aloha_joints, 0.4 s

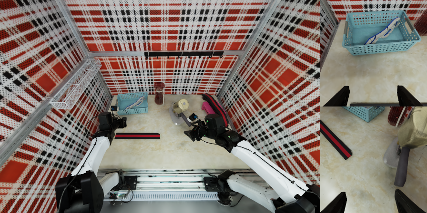R joints 26 63 48 -28 -16 -16, 275 -122 193, 51 55 -66, 73 -68 1, 72. L joints 11 68 40 -8 9 6, 362 350 167, 81 1 -59, 2 -100 1, 70. Camera -43 58 798, 64 1 -77, 1 -100 0
[0.196, 1.195, 0.707, -0.142, 0.156, 0.100, 0.80, 0.452, 1.096, 0.840, -0.497, -0.273, -0.273, 0.82]

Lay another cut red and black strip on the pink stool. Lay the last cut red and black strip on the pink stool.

[0.196, 1.195, 0.707, -0.142, 0.156, 0.100, 0.81, 0.553, 1.280, 0.893, -0.377, -0.309, -0.305, 0.83]
